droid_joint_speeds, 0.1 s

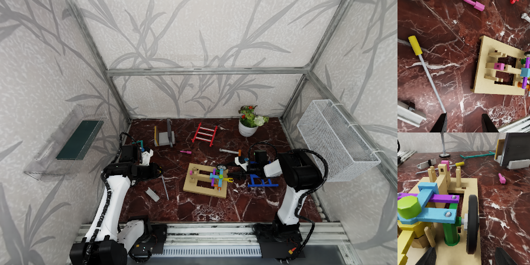R joints 5 112 36 27 -73 -46, 300 -113 55, 10 97 -22, 99 -10 -1, 57. L joints 5 59 52 -60 27 -7, 227 249 171, 38 -42 -83, 1 -89 45, 33. Camera -119 46 888, 64 1 -77, 0 -100 -1

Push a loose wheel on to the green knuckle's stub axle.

[0.00, 0.02, 0.00, 0.02, 0.00, 0.00, 0.39, 0.01, 0.00, 0.00, 0.02, 0.02, -0.01, 0.63]
